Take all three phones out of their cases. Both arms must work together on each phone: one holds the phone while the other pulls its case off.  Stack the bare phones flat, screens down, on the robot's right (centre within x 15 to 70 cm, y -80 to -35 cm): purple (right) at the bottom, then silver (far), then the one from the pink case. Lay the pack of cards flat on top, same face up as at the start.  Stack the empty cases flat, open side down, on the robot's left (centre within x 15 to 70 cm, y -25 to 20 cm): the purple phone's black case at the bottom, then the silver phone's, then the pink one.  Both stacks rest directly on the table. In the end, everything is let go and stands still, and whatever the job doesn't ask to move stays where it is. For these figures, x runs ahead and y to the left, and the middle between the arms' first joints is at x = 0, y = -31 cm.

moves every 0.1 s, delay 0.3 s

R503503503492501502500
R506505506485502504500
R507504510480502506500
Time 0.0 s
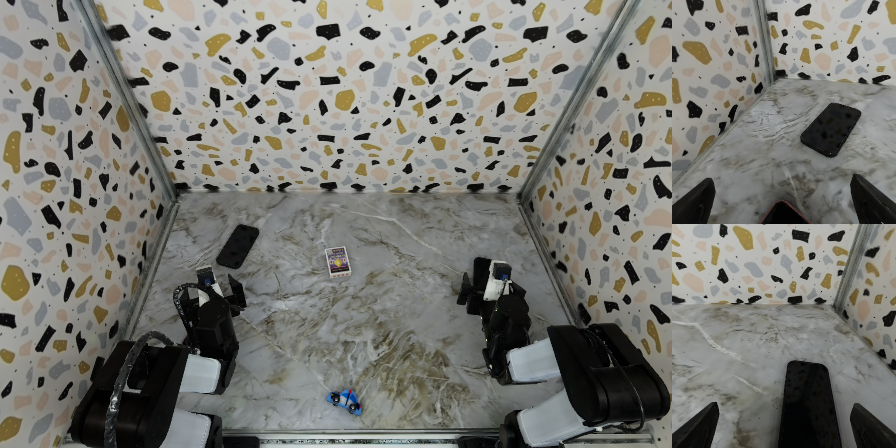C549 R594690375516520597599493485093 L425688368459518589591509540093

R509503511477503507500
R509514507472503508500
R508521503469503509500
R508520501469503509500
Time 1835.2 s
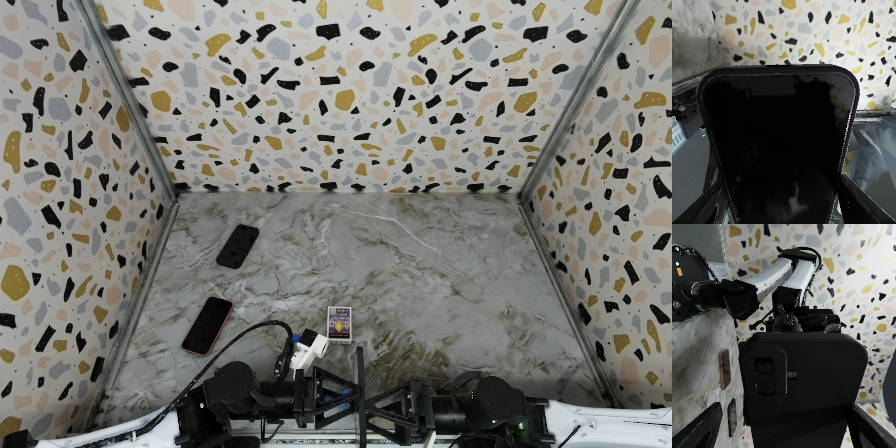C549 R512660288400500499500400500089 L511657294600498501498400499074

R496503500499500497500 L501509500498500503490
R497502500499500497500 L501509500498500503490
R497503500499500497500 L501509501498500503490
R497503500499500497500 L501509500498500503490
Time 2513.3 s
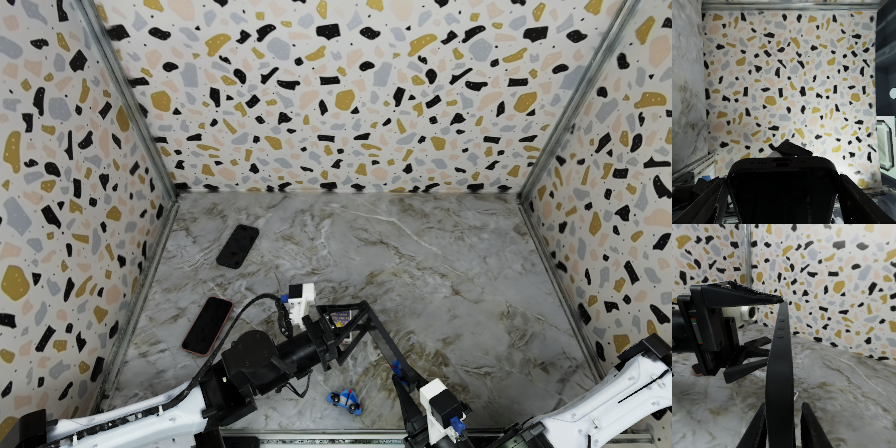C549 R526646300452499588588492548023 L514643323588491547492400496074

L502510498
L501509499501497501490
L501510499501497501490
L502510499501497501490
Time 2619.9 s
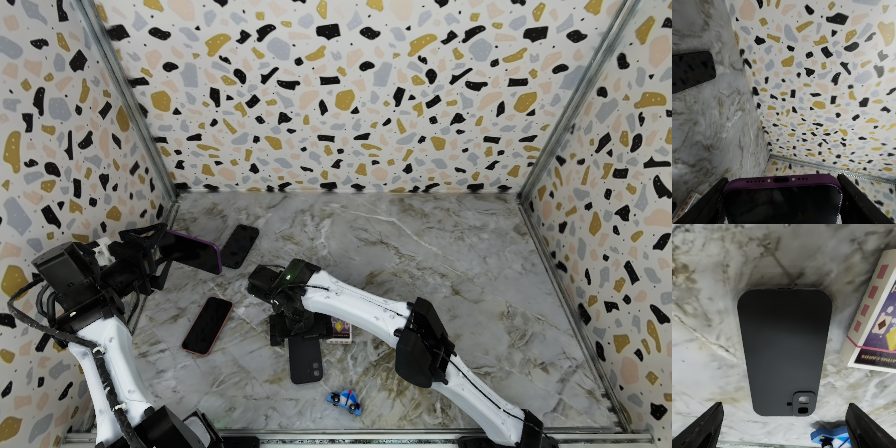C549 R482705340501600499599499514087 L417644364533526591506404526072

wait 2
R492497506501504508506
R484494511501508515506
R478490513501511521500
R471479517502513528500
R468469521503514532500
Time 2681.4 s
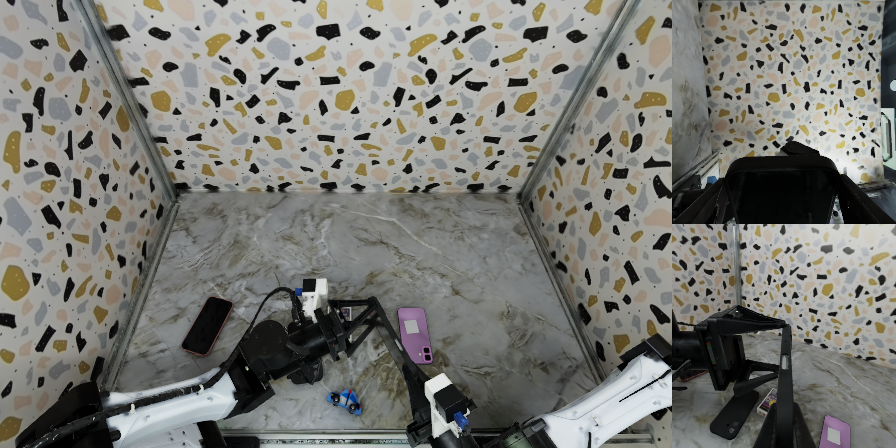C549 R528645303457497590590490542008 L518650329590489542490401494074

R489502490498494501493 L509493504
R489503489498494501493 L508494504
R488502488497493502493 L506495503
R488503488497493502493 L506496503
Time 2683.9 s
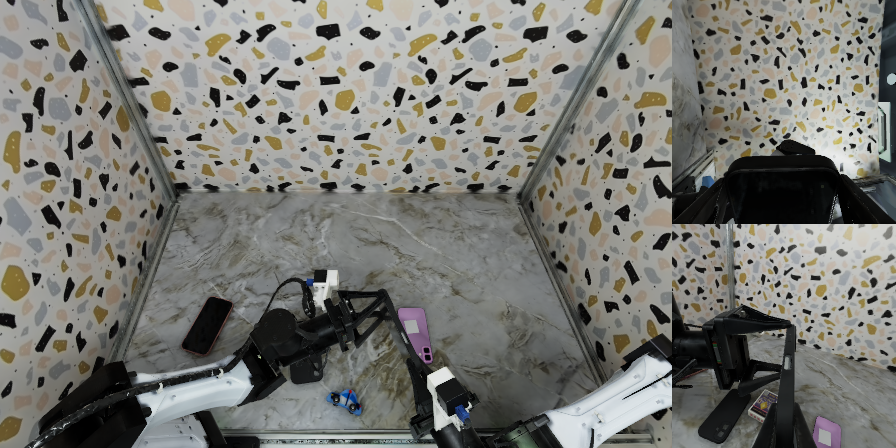C549 R530644305460497592591488539009 L523649332592487537488401494074

R484503483496491504492 L508495503
R485503483496491504492 L508495503
R485503484496491504492 L508494503
R485503484496491504492 L508494503
R485503483496491504492 L508495503
R485503484496491504492 L508495503
R485504484496491504492 L508494503
R485504484496491504492 L510495504
R485504483496491504492 L512496505500502501490
R485503484496491504492 L514495506
R484503483496491504492 L515494507
R484503483496491504492 L514494505
R483503482496491504492 L512494504
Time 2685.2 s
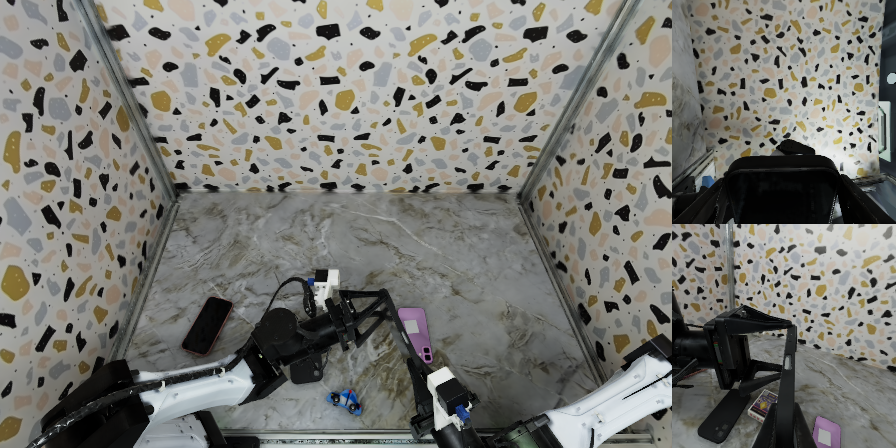C549 R530644305460497592591488539009 L523649332592486536488401494074

R483503482496491504492 L510495503
R483503482496491504491 L510494503
R483503482496491504491 L510494503
R483503482496491504491 L509494503
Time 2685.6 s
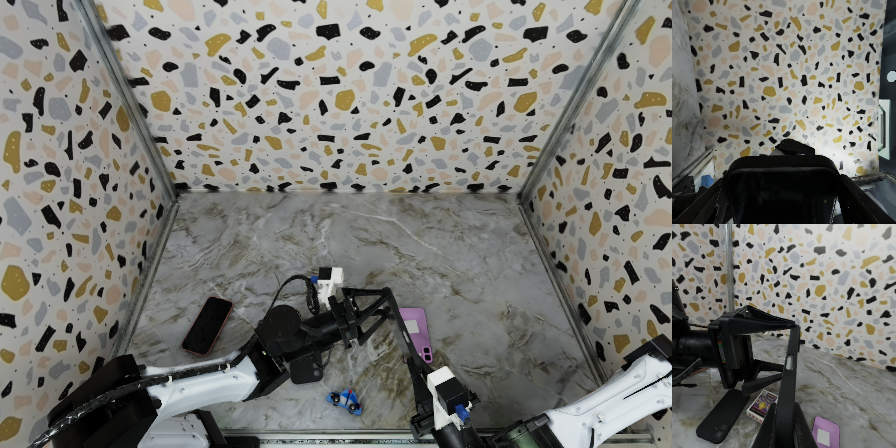C549 R531644305460497592591488539010 L525649333593486535488401494074

R483503482496491504491 L509494503
R483503482496491504491 L509494503
R483503482496491504491 L509494503
R483502482496491504491 L509494503
R483502482496491504491 L509494503
R483502482496491504491 L509493503
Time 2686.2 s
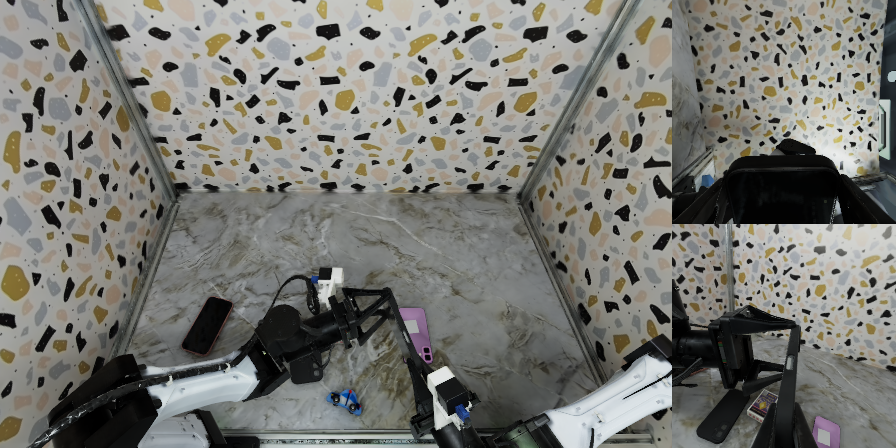C549 R531644305460497592591488539010 L525649333593487535488401494074

R483502482496491504491 L509493503
R483502482496491504491 L511494504501502500490
R483502482496491504491 L513495505
R483501482496491504491 L515494505
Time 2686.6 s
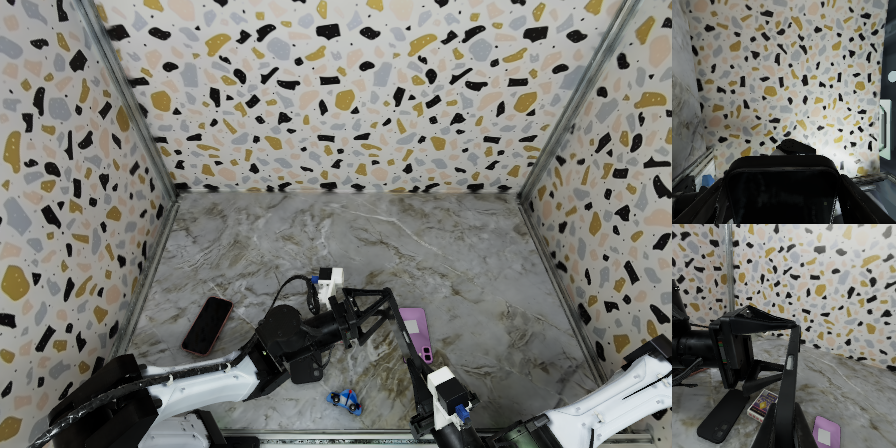C549 R531645305460497592591488539010 L525649333593487535488401494074

R483501482496491504491 L515493506500502501490
R483501482496491505491 L514493505
R483501482496491505491 L512493504
R483501482496491505490 L511493504
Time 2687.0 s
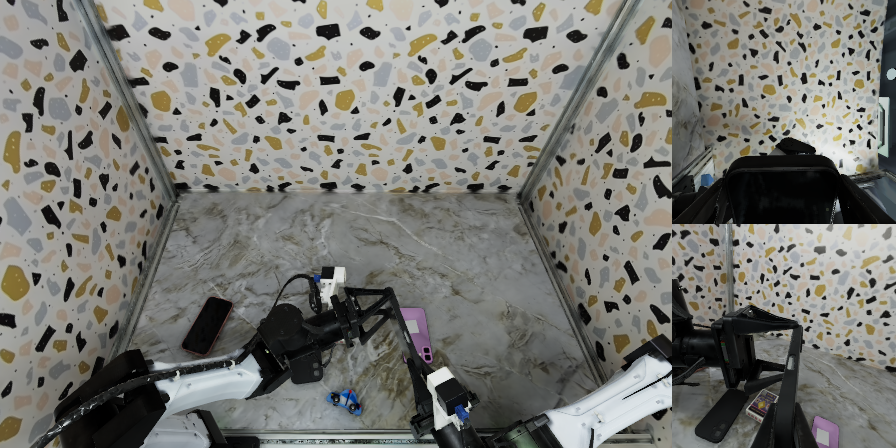C549 R531645305460497592591487539010 L526649333593486533487401494074

R483501482496491505490 L510494504
R483501482496491505490 L510494504
R483501482495491505490 L510494504
R483502482495491505490 L510495504
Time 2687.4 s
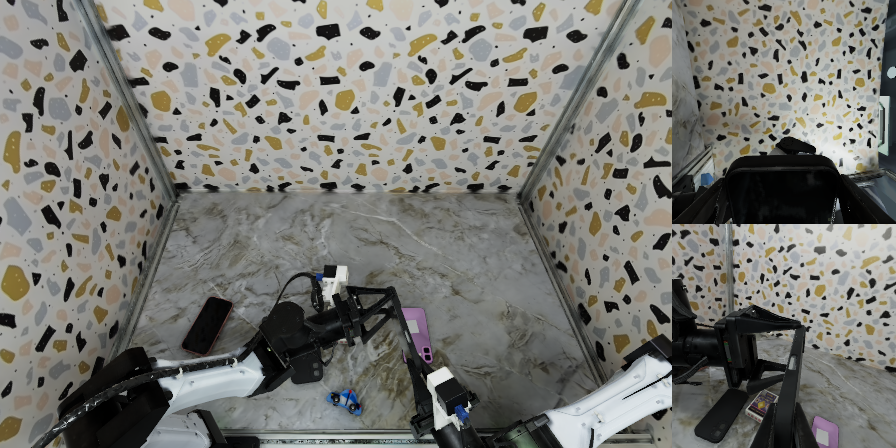C549 R531645305460497592591487539011 L526649333594486532487401494074

R483502482495491505490 L510495504
R483502482495491505490 L510495504
R483501482496491505490 L510494504
R483500482496491505490 L509493504
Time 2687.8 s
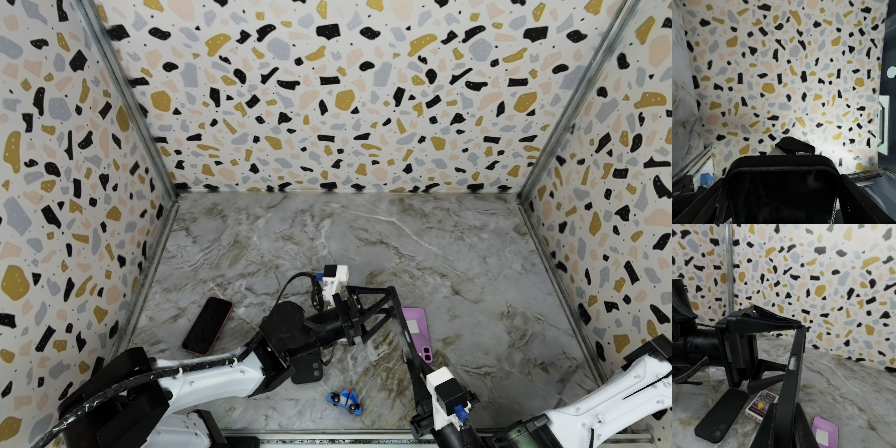C549 R531645305460497592591487539011 L527649333594486532487401494074

R483500482496491505490 L509493504
R483500482496491504490 L509493504
R483500482496491505490 L511494504500501500490
R483500482496491505490 L514495505
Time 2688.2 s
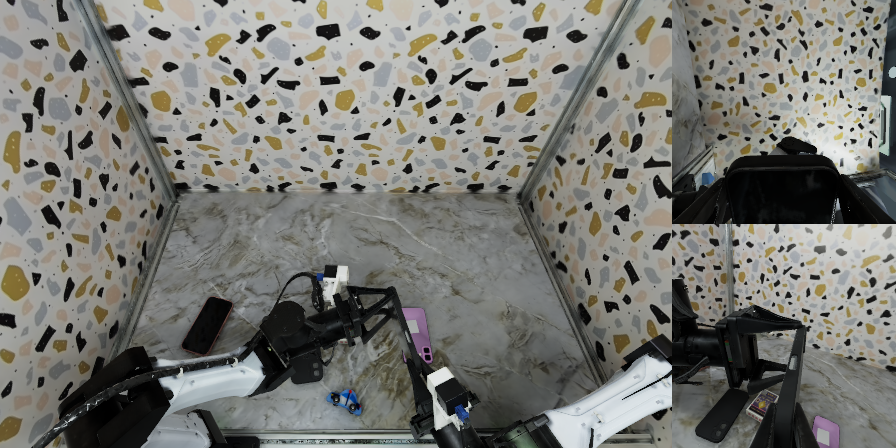C549 R531645305460497592591487539011 L527649333594486532488401494074

R483500482496491505490 L516494506
R483500482495491505490 L517494506500502500490
R483500482495491506490 L515494506
R483501482495491506490 L513495505
R482501481495490506490 L511495505
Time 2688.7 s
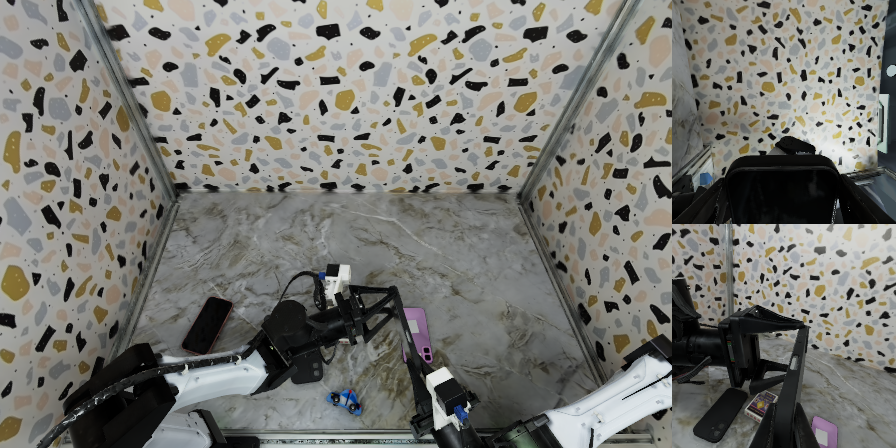C549 R531645306461497592591486539012 L528649334594485531486401494074

R482501481495490506490 L510495504
R483501481495491506490 L510495504
R483501481495491506490 L510495504
R483501481495491506490 L510495504
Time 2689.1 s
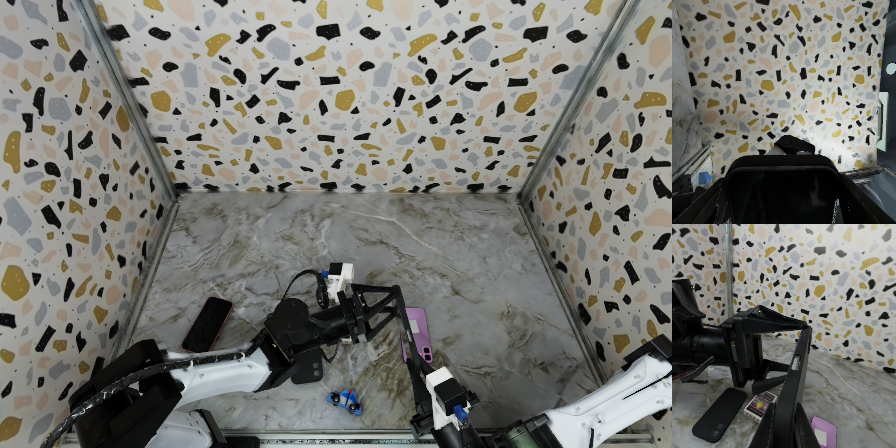C549 R531645306461497592591485539012 L529649334594485530486401494074

R483501481495491506490 L510495504
R483500481495491506490 L510495504
R482500481495491506490 L510495504
R482500481495491506490 L510494504
R482499481495491506490 L509494504
R482498481495491506490 L509493504
R482498481495491506490 L509493504
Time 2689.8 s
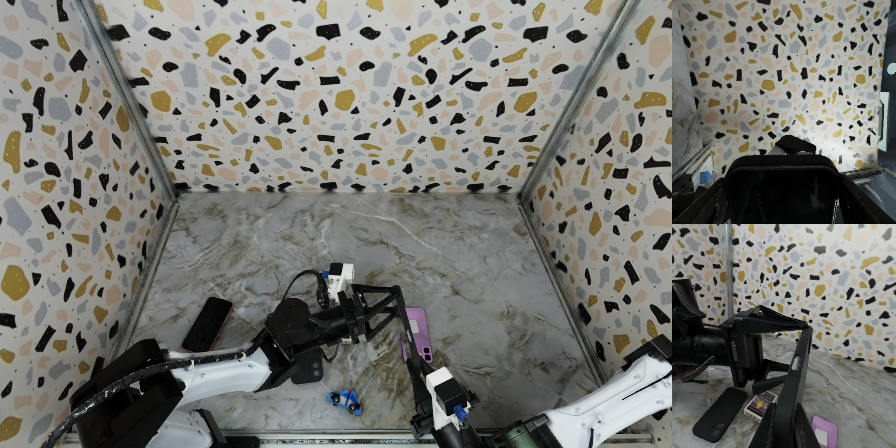C549 R531645306461497592591486539012 L529649334594485529487401494074

R482498481495491506490 L509493504
R482498481495491506490 L511493505
R482498481495491506490 L513494505500500500490
R482497481495491505490 L516493506500501500490
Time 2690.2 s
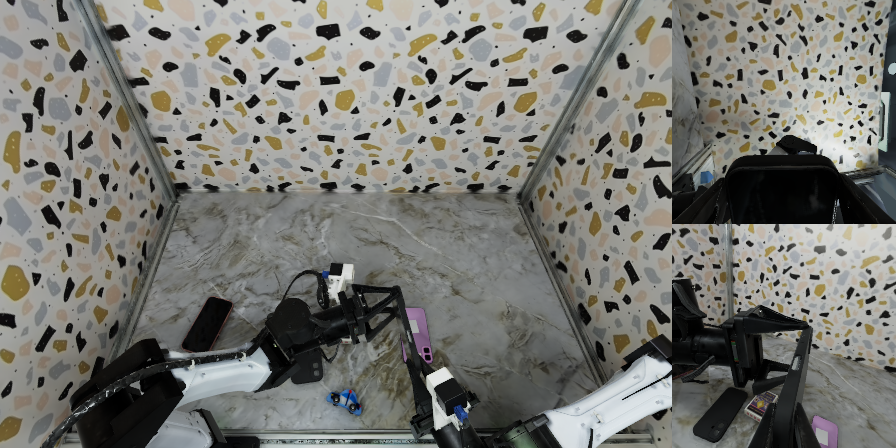C549 R531646306461497592591486539013 L529649334594486529487401494074

R482497481495491506490 L517492506
R481497481495491506490 L516492506
R481496481495490506490 L513492505
R481496481495490506490 L511492505
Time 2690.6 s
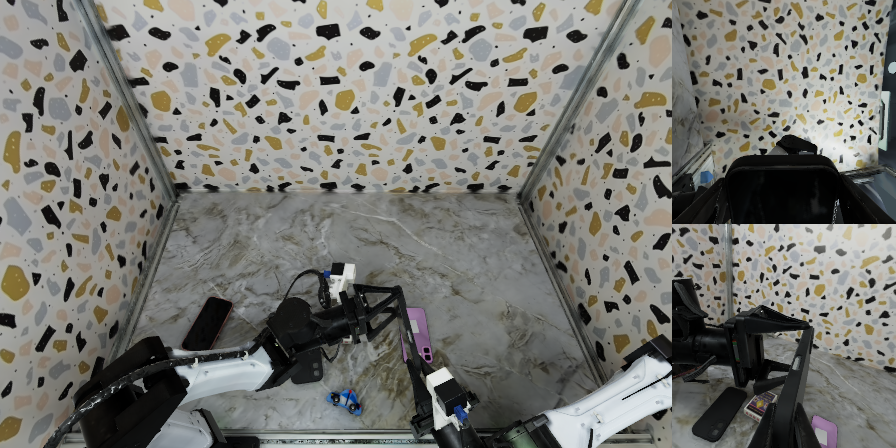C549 R531646306461497592591486539013 L530650334595486528487401494074

R481496481495491506490 L511492505
R481496481495491506490 L511492505
R481497481495490507490 L511493505
R482497481495490507490 L511493505
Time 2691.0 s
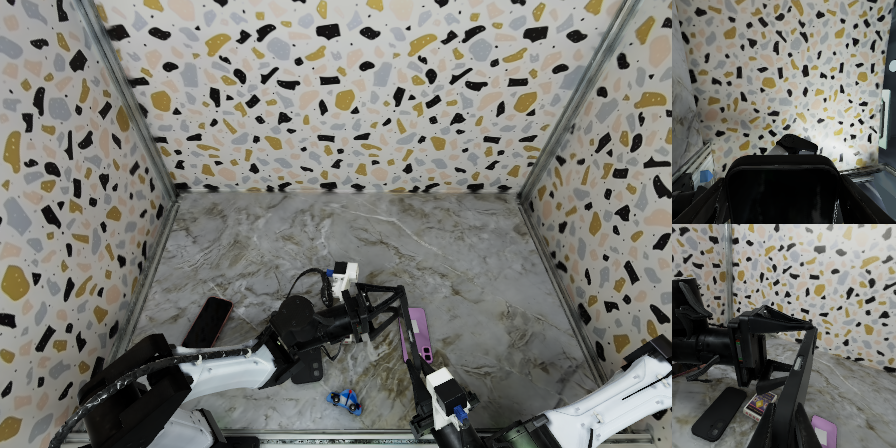C549 R531646306461497592591485539014 L531649334595485528487401494074

R482498481495490507490 L511494505
R482499481495490507490 L511496505
R482500481494491507490 L511496505
R482500481494490507490 L511496505
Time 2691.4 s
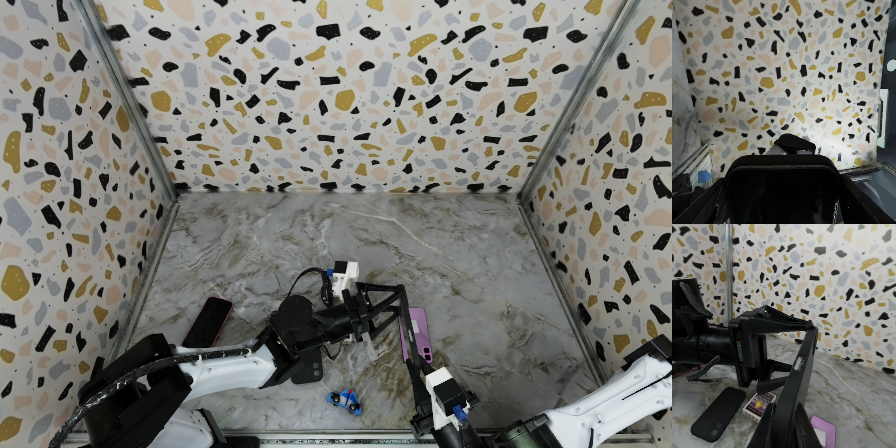C549 R531645306461497592591485538014 L531649334595485527486401494074

R482500481494490507490 L511496505
R482500481494491507490 L511496505
R482500481495491507490 L510496505
R482499481495491507490 L510495505
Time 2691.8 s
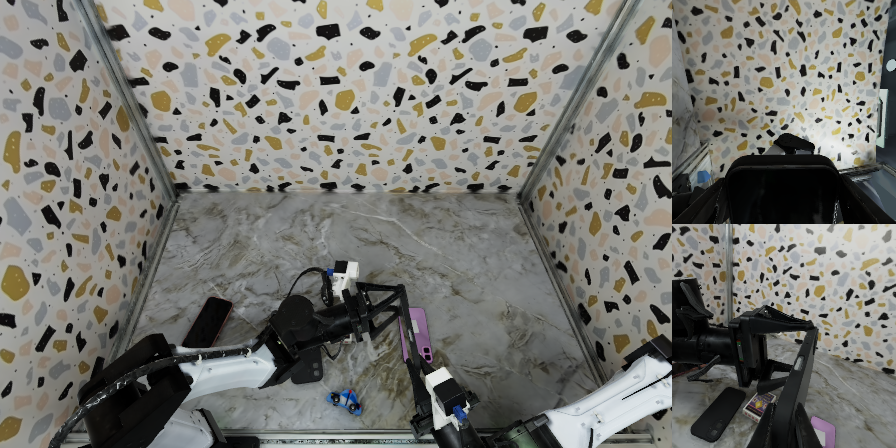C549 R531645306461497592591485538014 L531649334595484527486401494074

R482498481495490507490 L510494505
R482498481495491506490 L510494505
R482498481495491506490 L510494505
R482498481495491506490 L510494505500499501505
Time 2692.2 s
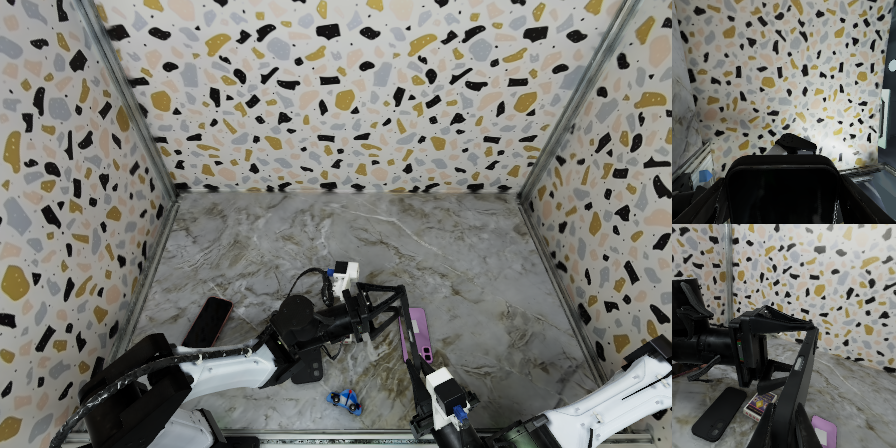C549 R531646306461497592591485539014 L531649334595485527486401494074

R482497481495491506490 L510493505
R482497481495491506490 L510494505
R482497481495491506490 L510493505
R482497481495491506490 L510493505
R482497481495491506490 L510493505
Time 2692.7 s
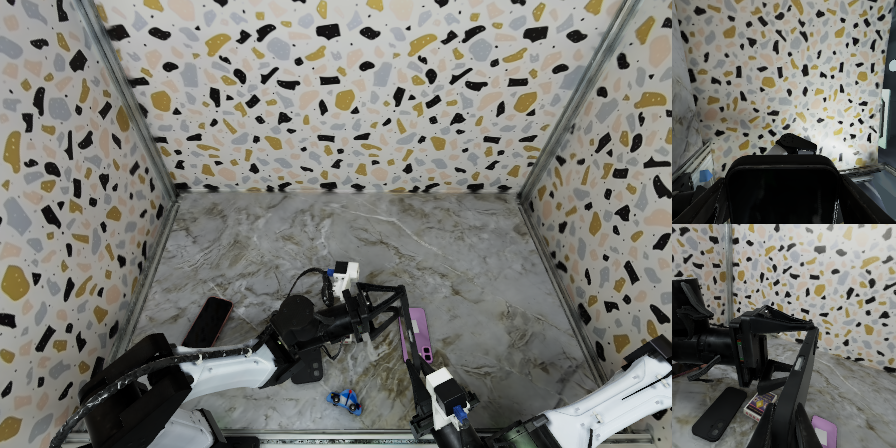C549 R531646306461497592591486539014 L531649334595486527487401494074

R482496481495491506490 L510493505
R482496481495491506490 L510492505
R482496481495491506490 L510492505
R482496481495491506490 L510492505
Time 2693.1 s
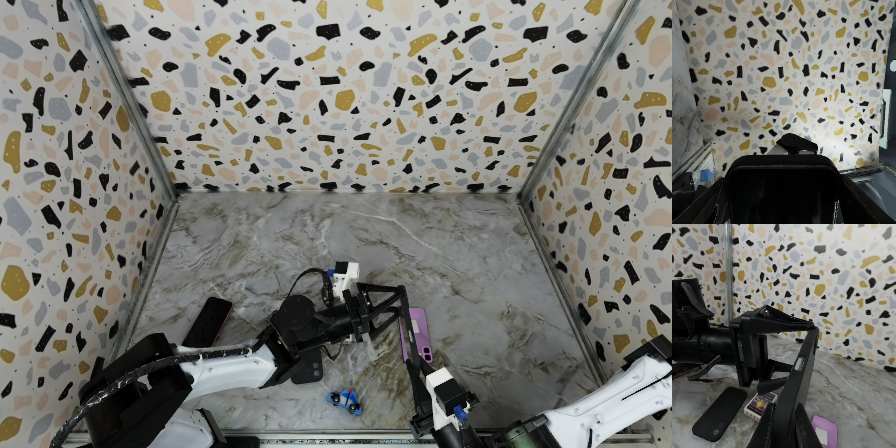C549 R531646306461497592591486539014 L531650334595486527487401494074

R482496481495491506490 L509492505
R482496481495491506490 L509492505
R482496481495491506490 L509492505
R482496481495491506490 L509492505
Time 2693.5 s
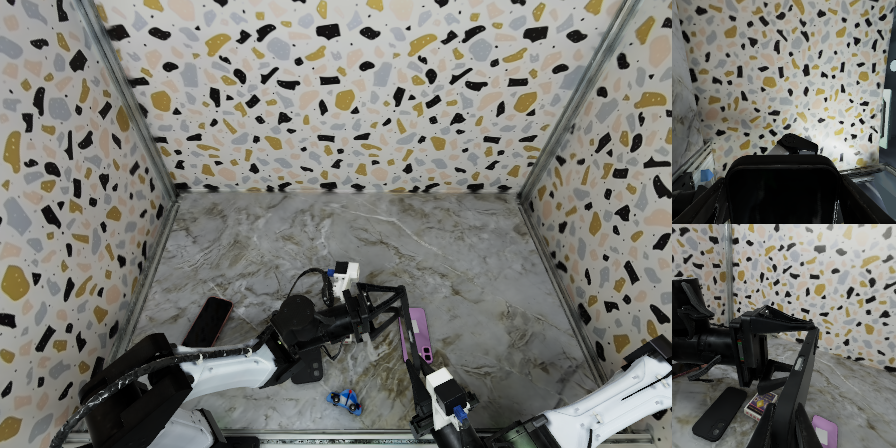C549 R531646306461497592591486539014 L531650334595486527487401494074

R482496481495491506490 L509492505
R482495481495491506490 L509492505
R482495481495491506490 L509491505
R482495481495491506490 L509491505
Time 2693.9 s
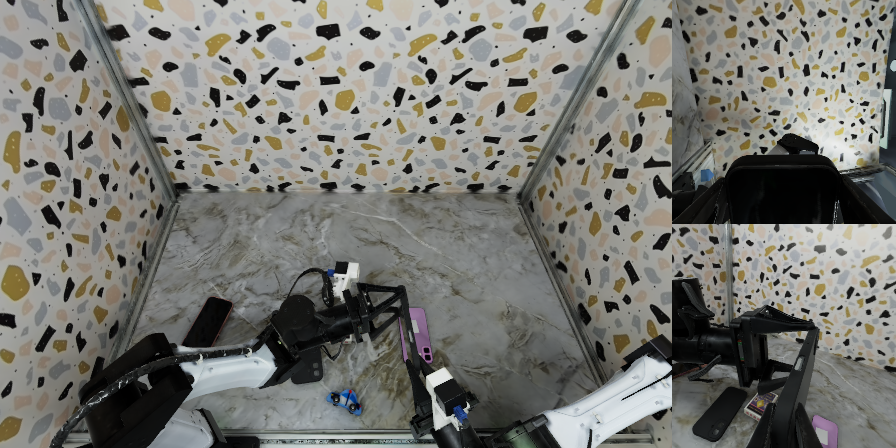C549 R531646306461497592591486539014 L531650334595486527487401494074

R482495481495491506490 L509492505500499500507
R482496481495491506490 L509492505
R482496481495491506490 L509492505
R482496481495491506490 L509492505
R482495481495491506490 L509492505
R482496481495491506490 L509492505
R482495481495491506490 L509492505
R482495481495491506490 L509492505
R482495481495491506490 L509492505
R482495481495491506490 L509492505
R482495481495491506490 L509492505
R482495481495491506490 L509491505
R482495481495491506490 L509492505
R482495481495491506490 L509492505
R482495481495491506490 L509492505
R482495481495491506490 L509491505
R482495481495491506490 L509492505
R483495481495491506490 L509492505
R483495481495491506490 L509492505500499500490
R483495481495491506490 L509492505
R483495481495491506490 L509492505
R483495481495491506490 L509492505
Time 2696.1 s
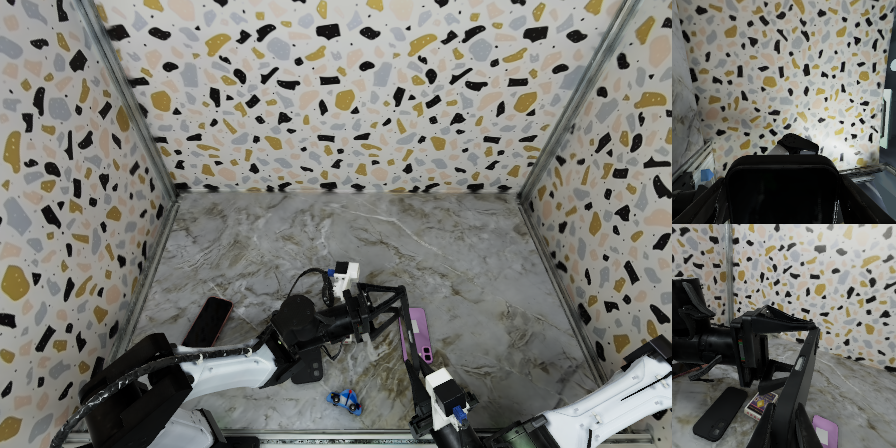C549 R531646306461497592591486539014 L531650334595486527487401494074

R482495481495491506490 L509492505
R482495481495491506490 L509492505
R483495481495491506490 L509492505
R483495481495491506490 L509492505
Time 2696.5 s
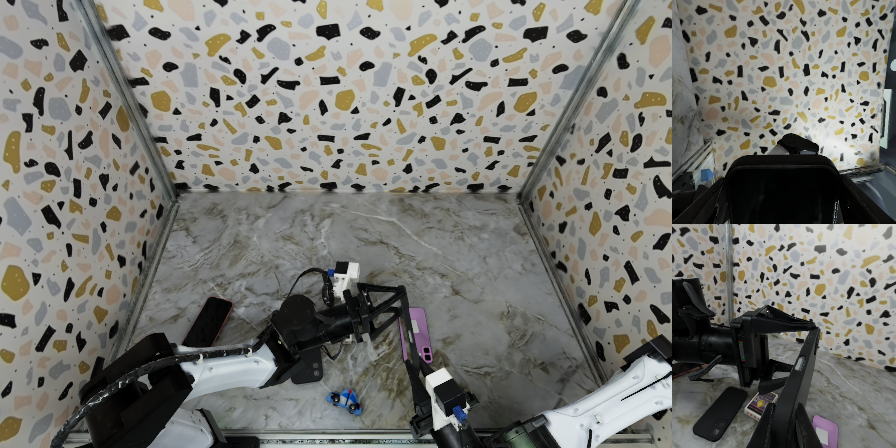C549 R531646306460497592591486539014 L531650334595486527487401494074

R483495481495491506490 L509491505
R482495481495491506490 L509492505
R482495481495491506490 L509492505
R482495481495491506490 L509492505
R482496481495491506490 L509492505
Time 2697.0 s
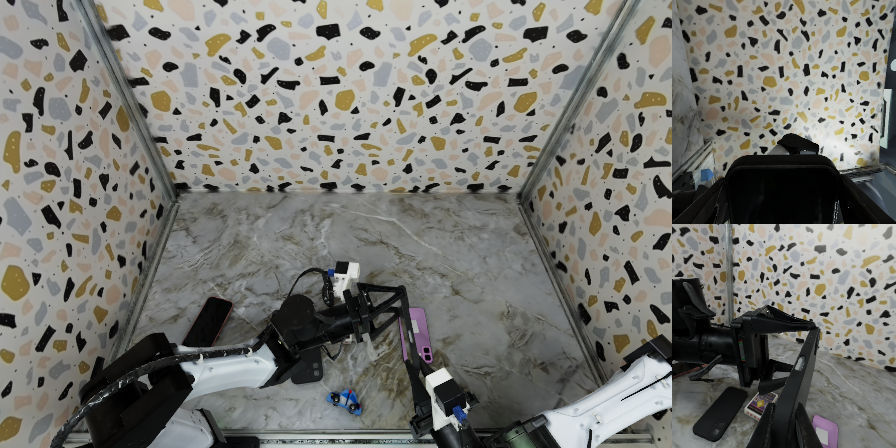C549 R531646306460497592591486539014 L531650334595486527487401494074

R483495481495491506490 L509492505
R483495481495491506490 L509492505
R483495481495491506490 L509492505
R483495481495491506490 L509492505
R483495481495491506490 L509492505
R482495481495491506490 L506489504500498500490
R482495481495491506490 L504486504
R483495481495491506490 L502487503500496500490
R483495481495491506490 L500488502500496500490
R483496482496491505490 L498489502500495500490
R484497482496491505490 L497491502500495499490
R484497483496491504490 L495492502500495499490
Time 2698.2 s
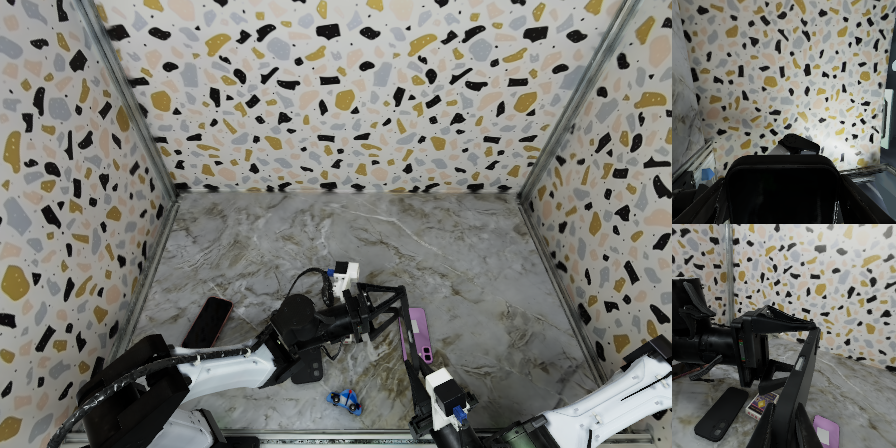C549 R531646305460497592591487539014 L531650334595487527488401495074

R484498483496491504490 L494493502501494499490
R485499484496492504490 L492494501501494499490
R486499484496492504490 L492496501500494499490
R487500486496492504490 L491497501500494499490
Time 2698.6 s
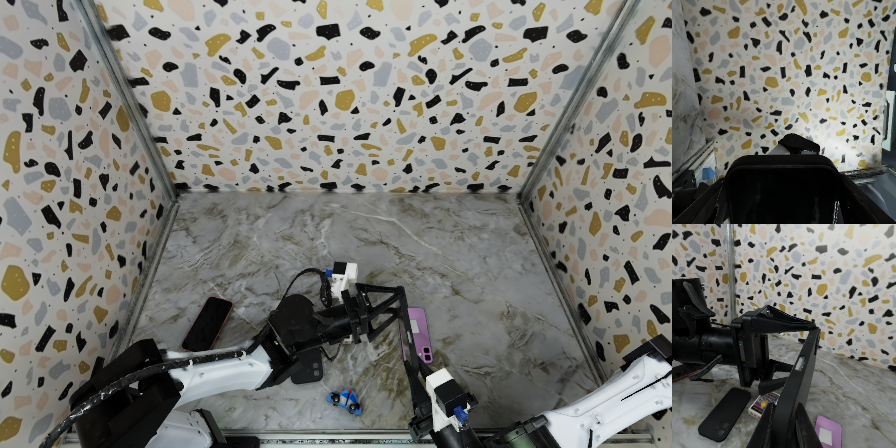C549 R530645305460497591591488540014 L530649334595488528489401495074

R488499487496493504490 L491497502500494499490
R488500487497493503490 L490497502500494499490
R489499489497494503490 L490497502500493500490
R491499490497494503490 L490497502500493500490
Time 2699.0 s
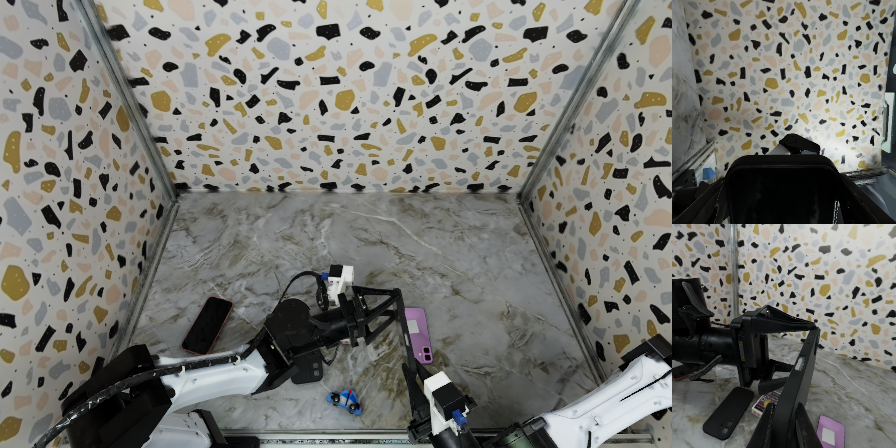C549 R529645304458497591590488541014 L529649332595488530489401495074

R492499492497495503490 L490498502500493500490
R493499494497495502490 L490498503500493500490
R494499495497496502490 L490499502500494500490
R495499497497497502490 L490499503500494500490
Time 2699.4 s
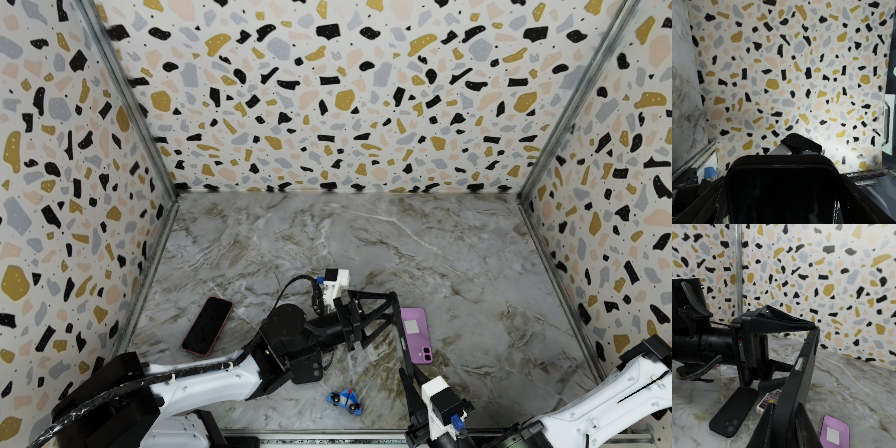C549 R528646302456497590590488543014 L527650331594489531490401495074

R496499498498497502490 L489500503500493500490
R497499499498498502490 L489500503500493500490
R497498500498498502490 L488500502501493500490
R499498501 L490499503501494500490
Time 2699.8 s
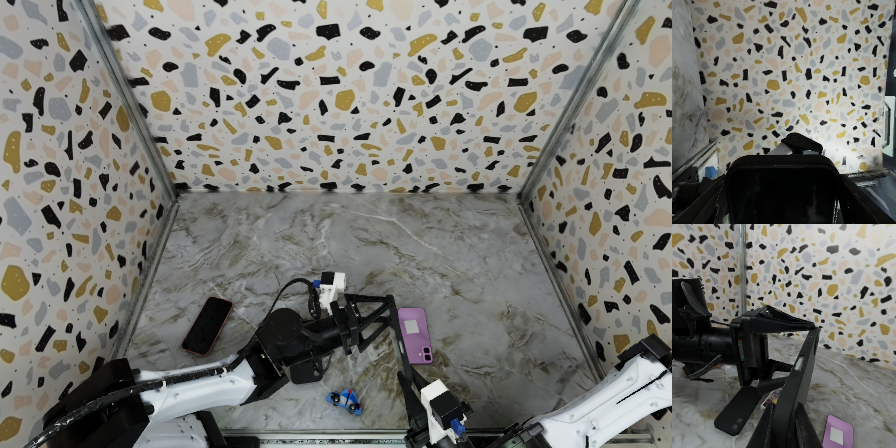C549 R527646301455497589589489545014 L525650329594489533490401495074

R500498501 L492499504501495500490
R501499502 L495498505502495500490
R502499502 L495499505502495500490
R502500502 L495500505502495500490
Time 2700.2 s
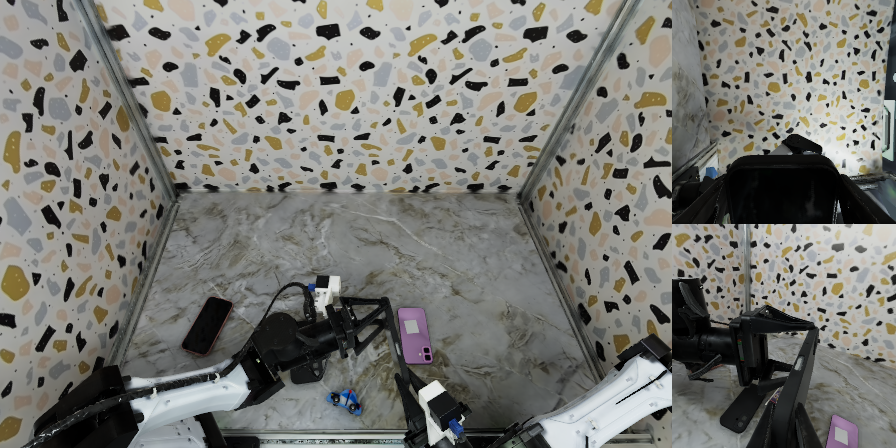C549 R526646300453498588588490547014 L523650329593489535490401496074

R502501502 L496501505502496501490
R501501502 L496501505502496501490
R501501502 L496500505502496501490
L497500505502497501490
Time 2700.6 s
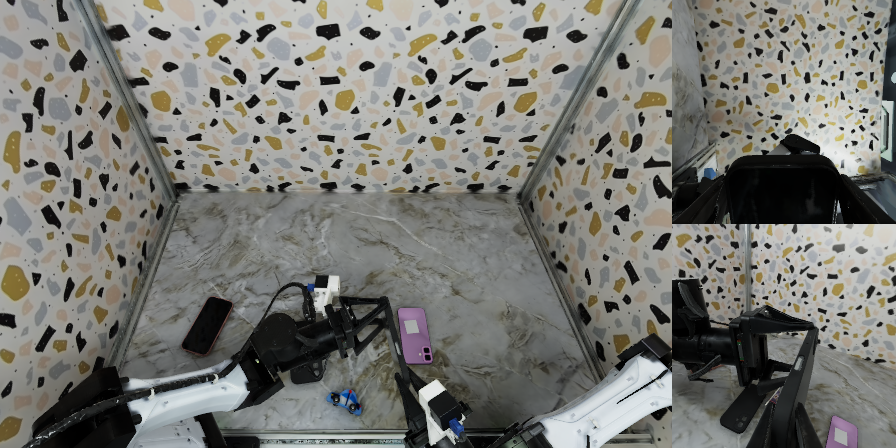C549 R526645300452499588587489547014 L523650329593489535490401496074

L497499504502497501490
L498499504502498500490
L498499503502498500490
L498499503
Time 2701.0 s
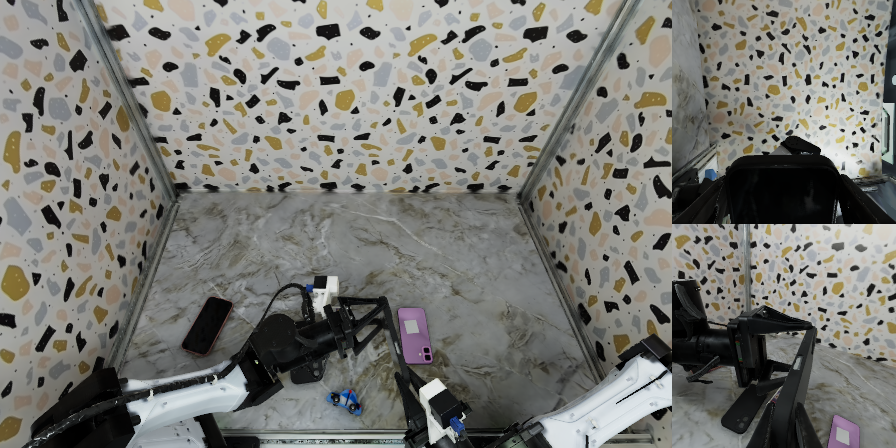C549 R526645301453499588588491547014 L523650329593489536490401496074

L498499503
L499498503
L499499503
L499499503
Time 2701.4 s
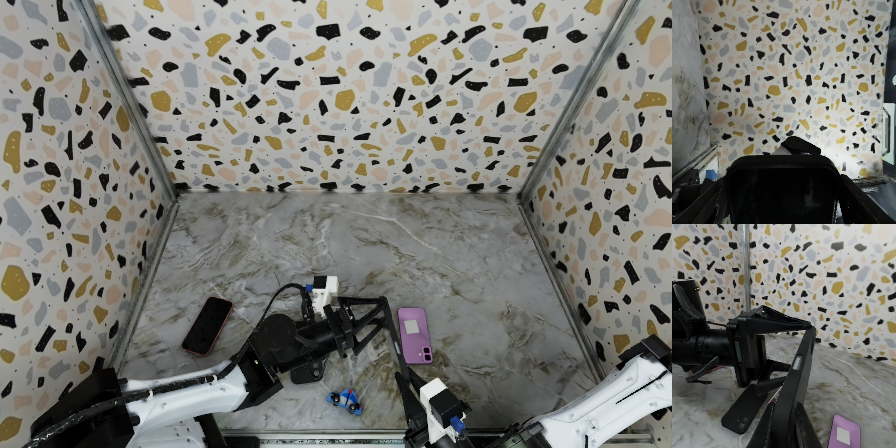C549 R526646301453499588588491547014 L522650329592490537490401496074

L499499502
L499500502
L499500502
L499500502
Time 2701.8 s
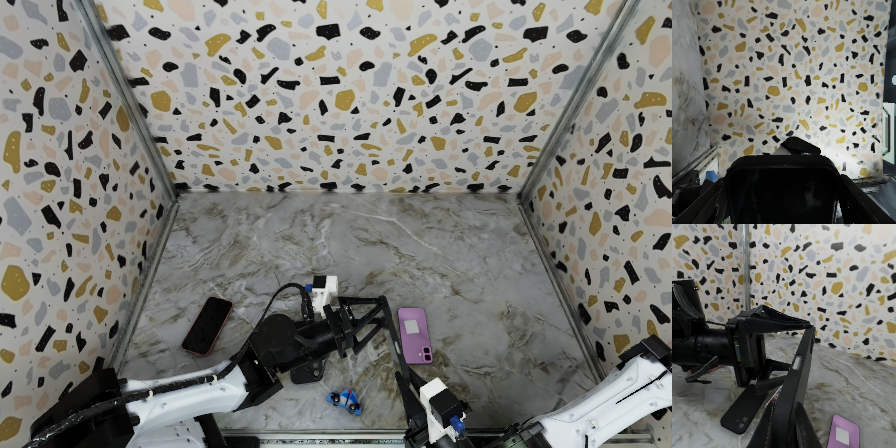C549 R526646301453498588588491547014 L522650329592489537490401495074

hold
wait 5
L498498500
L496496499499498501490
L494496498
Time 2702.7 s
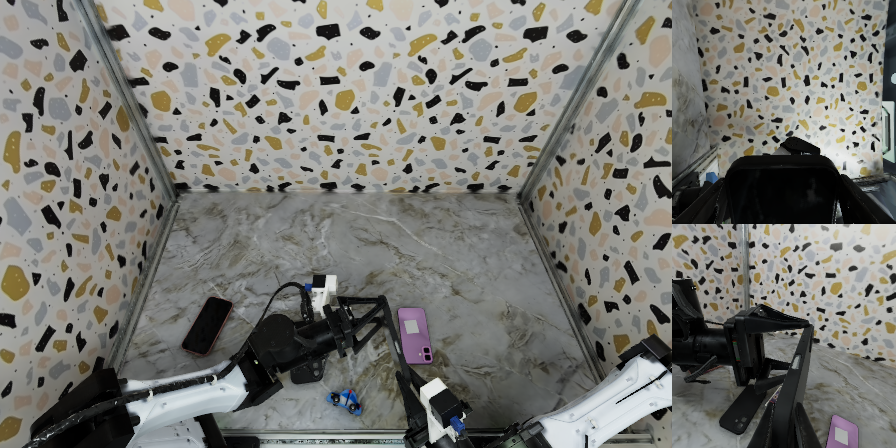C549 R526646301453498588588491546014 L522650329592488537490401494074

L494497497
L494499496498498500490
L494500495497498500490
L494501494497498500490
L494501494497498500490
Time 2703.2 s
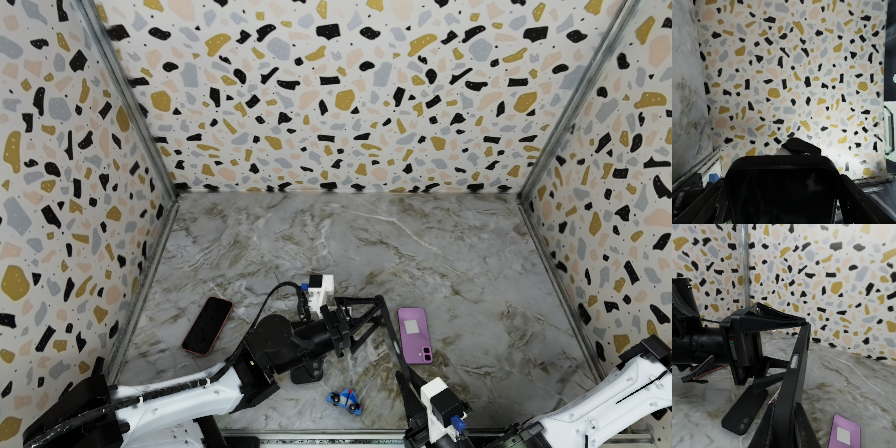C549 R526645301453498588588492547013 L521649329592489539492401492074

L494501492496499500490
R502500501 L494502491496500500490
R503500501 L493503491495500499490
R503500501 L494504490495500499490
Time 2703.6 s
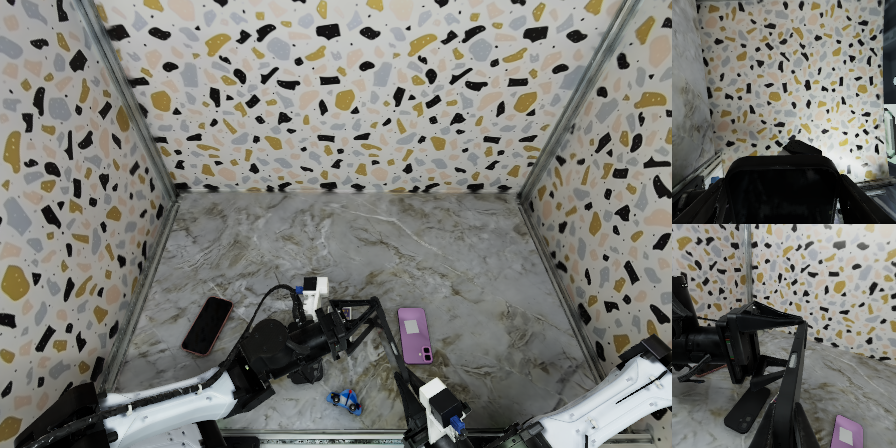C549 R525646300452499588587492548012 L518649328590489542492401491074

R503500501 L495505490494500499490
R503500502 L495506490494500499490
R503499502 L495506490494500498490
R503499502 L496506490493501498490
